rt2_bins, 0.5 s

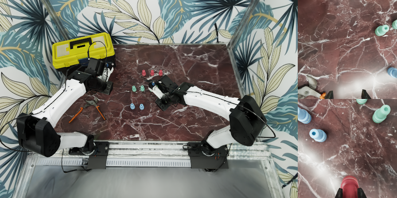R 226 -66 97, 28 31 -91, 74 -67 0, 16. L 286 211 146, 40 -13 -91, -32 -95 -1, 31. Camera -159 -24 879, 46 2 -89, 1 -100 -2

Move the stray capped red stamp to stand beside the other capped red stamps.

0 178 116 128 127 129 103 255 128 128 128 128 128 128 167
